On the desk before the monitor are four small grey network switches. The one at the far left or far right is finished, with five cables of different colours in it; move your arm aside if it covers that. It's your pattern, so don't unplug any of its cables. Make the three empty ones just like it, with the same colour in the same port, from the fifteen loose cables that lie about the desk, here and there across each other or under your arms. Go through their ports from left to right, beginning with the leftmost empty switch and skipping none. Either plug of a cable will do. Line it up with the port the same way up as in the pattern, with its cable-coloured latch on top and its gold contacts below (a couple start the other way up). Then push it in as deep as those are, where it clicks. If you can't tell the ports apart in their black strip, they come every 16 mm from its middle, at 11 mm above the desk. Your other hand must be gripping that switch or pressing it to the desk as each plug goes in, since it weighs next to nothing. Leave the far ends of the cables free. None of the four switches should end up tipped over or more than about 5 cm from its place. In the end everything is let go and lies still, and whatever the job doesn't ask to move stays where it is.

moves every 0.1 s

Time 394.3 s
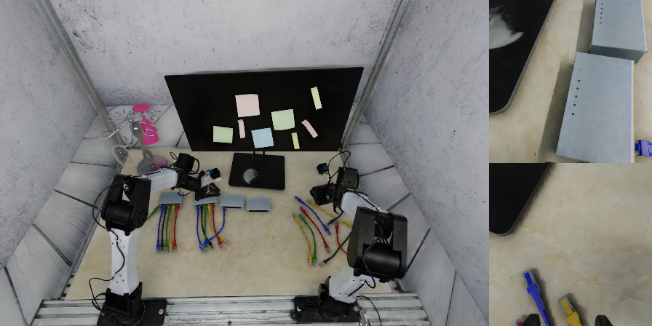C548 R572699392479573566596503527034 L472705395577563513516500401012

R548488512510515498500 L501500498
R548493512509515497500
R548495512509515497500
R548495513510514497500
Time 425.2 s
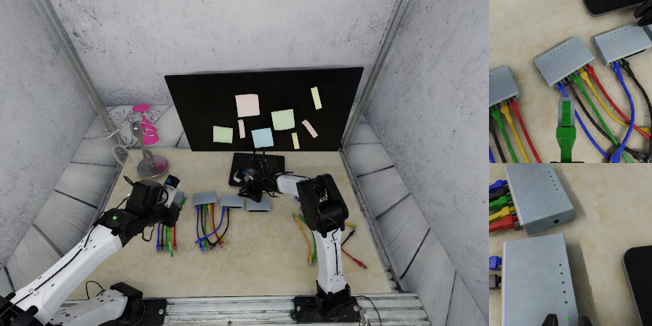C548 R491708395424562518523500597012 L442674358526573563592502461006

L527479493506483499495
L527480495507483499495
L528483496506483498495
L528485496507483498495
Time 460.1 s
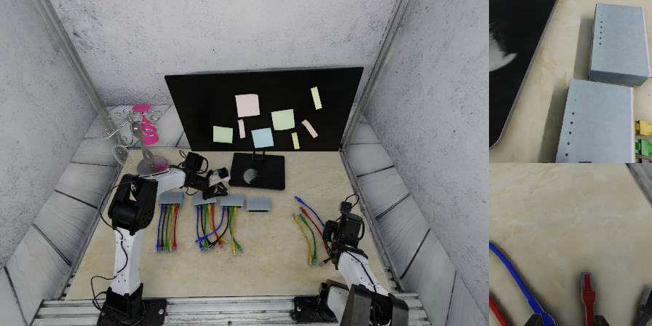C548 R586706358524566571595497470031 L479705396577563512515501401014

R497516492497495502500
R497515492497496502500
R495515492498496502500
R496514492498496502500
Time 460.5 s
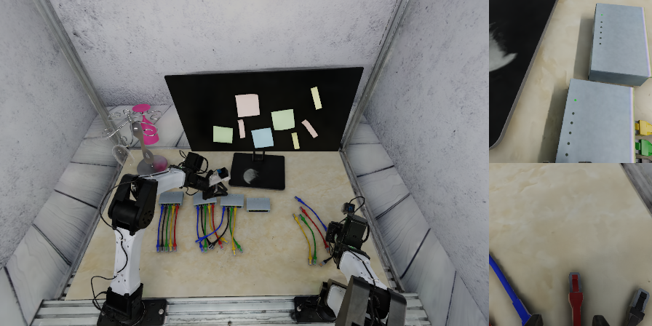C548 R589708357524566571595497470031 L479705396577563512515501401014

R496515492498496503500
R494513493498496503500
R490512494498496503500
R488511494498496503500
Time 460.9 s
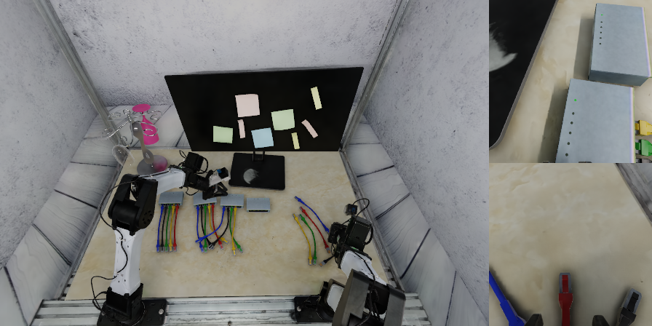C548 R591708357524566571595497470031 L479705396577563512515501401014

R487512493497496503500
R487512493497496503500
R488513492497497503500
R490510493497497503500
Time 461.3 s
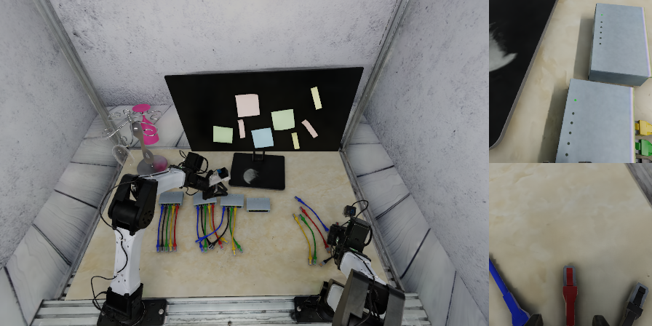C548 R590710356523567571596498471031 L479705396577563512515501401014

R493505496498498502500
R496501499
R497501499
R498502499
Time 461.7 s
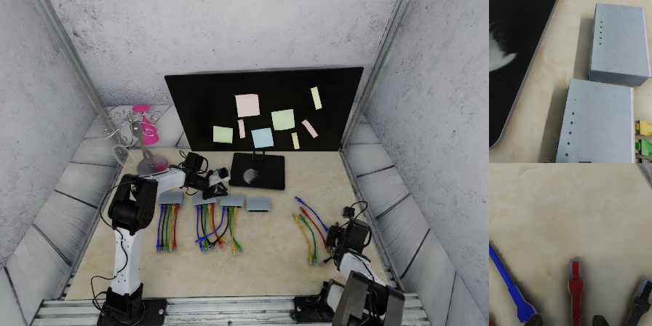C548 R589711355521568571596499473031 L479705396577563512515501401014

hold
hold
hold
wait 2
R503505502
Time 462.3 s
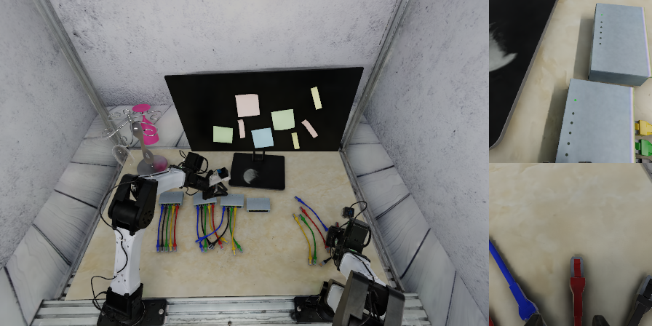C548 R588712355520568570596499473031 L479705396577563512515501401014

R505510504
R507512506
R507509507502499499500
R508501507504499498500
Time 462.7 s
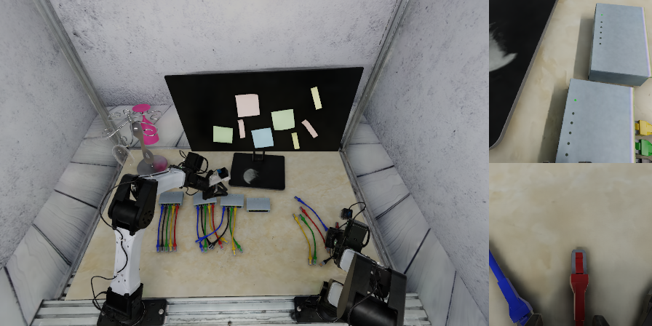C548 R589717356518571568597500474031 L479705396577563512515501401014

R507500507505499497500
R505502506504500498500
R505505505503500498500
R505505505
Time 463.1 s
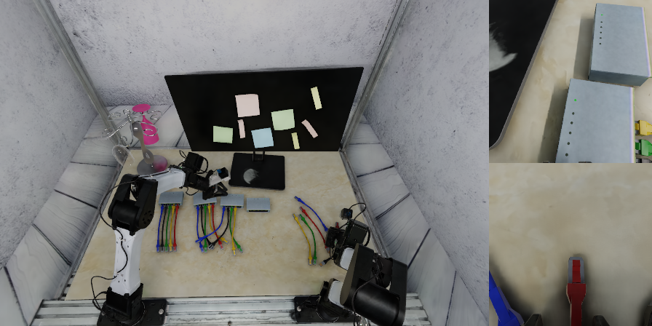C548 R589718357519569570597499475031 L479705396577563512515501401014

R505504504
R504503502
R503502500
R502502499
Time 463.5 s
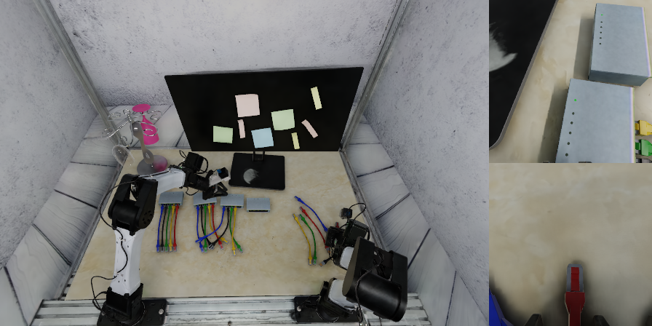C548 R590718358519568571597499475031 L479705396577563512515501401014

R502502498
R502502499
R502502498
R502502498
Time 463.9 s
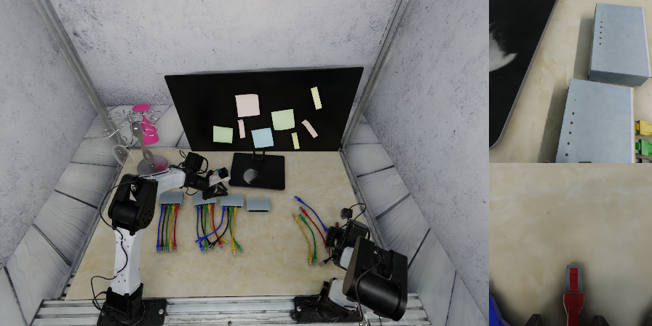C548 R590718358519567571597499475031 L479705396577563512515501401014

R501502498
R500502499
R500502499
R500502499
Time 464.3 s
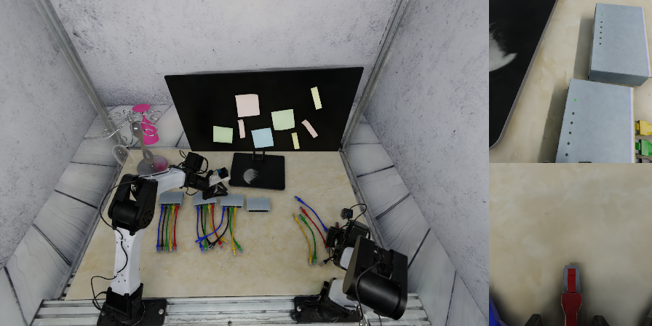C548 R591718358520567572597499475031 L479705396577563512515501401014

R500502498
R500502498
R500502498499500501469
R500502498499500501469
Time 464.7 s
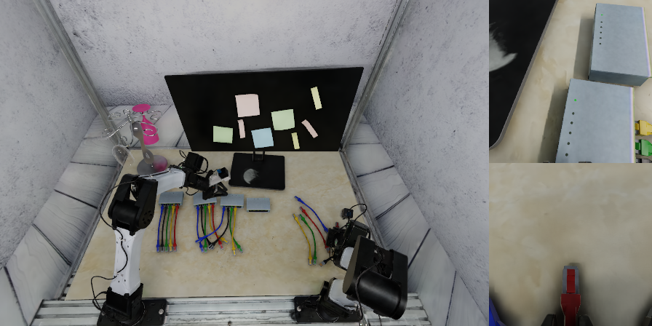C548 R591718358520567572597499475013 L479705396577563512515501401014

R499502498498500501487
R499502499498500501495
R499502499498500501495
R499502499499500501495
R496484498
R493467498
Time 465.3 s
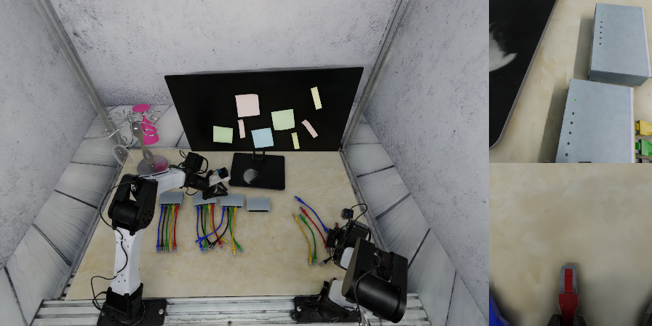C548 R590717357519568571597499475006 L479705396577563512515501401014

R487445498499499500495
R483431501
R474432497498499501495
R468440490495500503495
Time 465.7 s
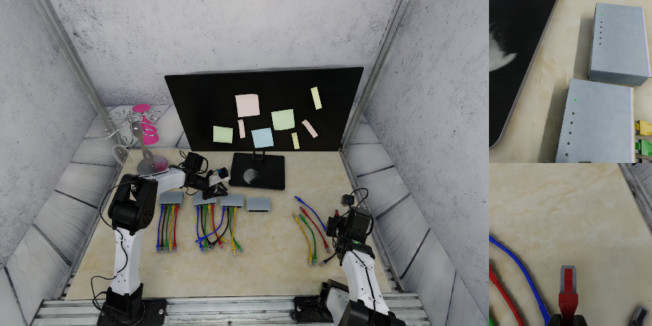C548 R585696360517564575598498480006 L479705396577563512515501401014

R463452487494501503495
R462456487495503502495
R465464488497504501495
R471467491500506500495
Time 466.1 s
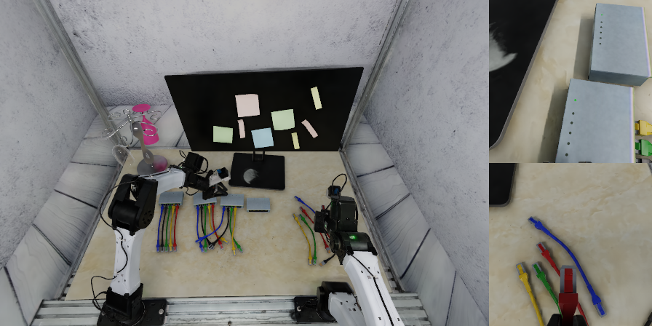C548 R567682356509570571599498489006 L479705396577563512515501401014

R474470493502508500495
R473470496504509500495
R471470499506509501495
R471472501507509501495
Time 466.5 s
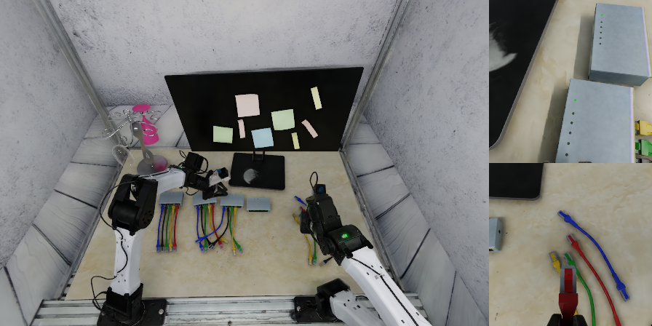C548 R554676352508572569600497492006 L479705396577563512515501401014

R470476502507510501495
R469477502508510502495
R467478503509509503495
R466479504509509504495
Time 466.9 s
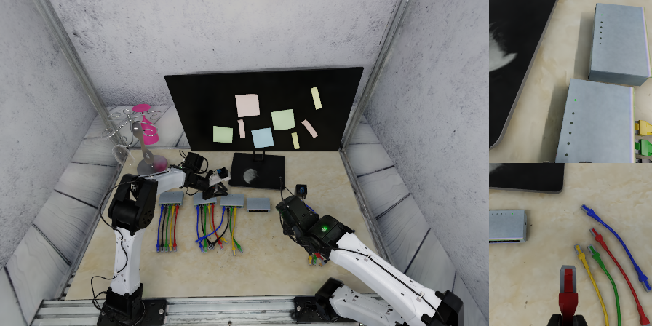C548 R542675350510573568600494493006 L479705396577563512515501401014

R464482504509509504495
R462482505509508505495
R461484505509507505495
R460485505509507505495
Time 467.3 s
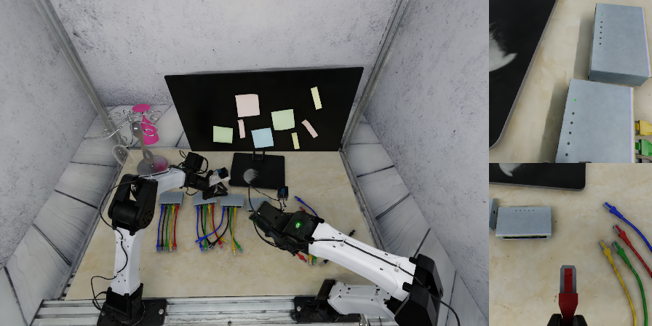C548 R529675349511573567599492493006 L479705396577563512515501401014

R458487505509506505495
R457489505509505506495
R457492506509505506495
R457493507508504506495
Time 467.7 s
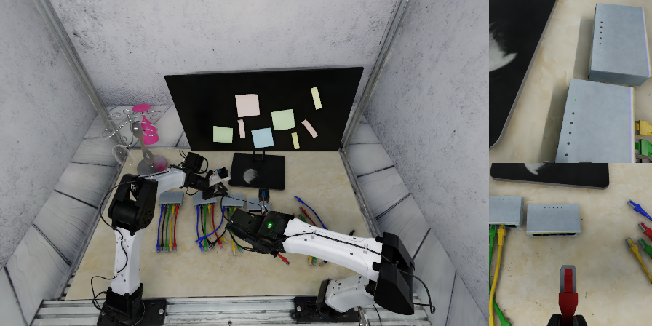C548 R514677348511572568599492492006 L479705396577563512515501401014

R456496509508504506495
R455498510508503506495
R457504512508503506495
R457508514508502506495
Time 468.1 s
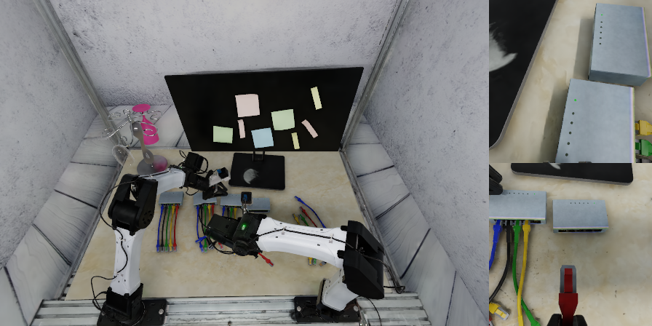C548 R502682348512572568599490492006 L479705396577563512515501401014

R463515518508502507495
R467519520508501507495
R476523523508500508495
R484527526508500507495
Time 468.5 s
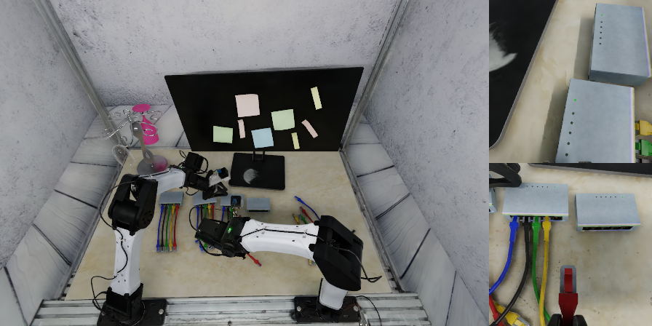C548 R494691352510572569599493493006 L479705396577563512515501401014

R490532527507499505495
R491533529506499505495
R488533529506498506495
R487531529506497507495
